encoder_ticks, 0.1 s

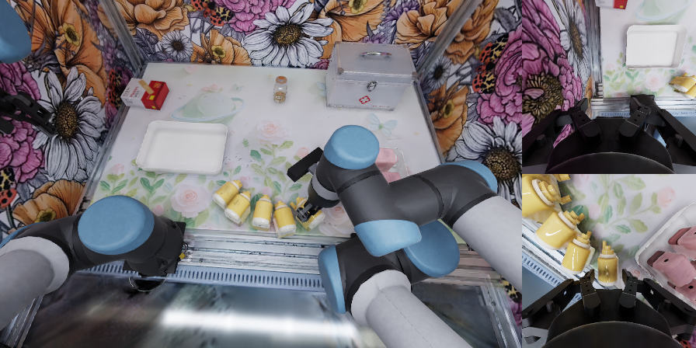R joints -158 -136 155 -109 -90 -20, 102 -117 94, 0 1 -100, 68 -74 0, 56. L joints -160 -130 124 -84 -90 20, 160 503 290, 0 0 -100, -1 -100 0, 85. Camera -120 10 689, 47 3 -88, 7 -100 0
252,500,3814,803,1025,1818,56,225,573,3463,1087,1023,2276,85

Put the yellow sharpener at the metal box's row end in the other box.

254,509,3824,784,1025,1820,56,225,573,3463,1087,1023,2276,85
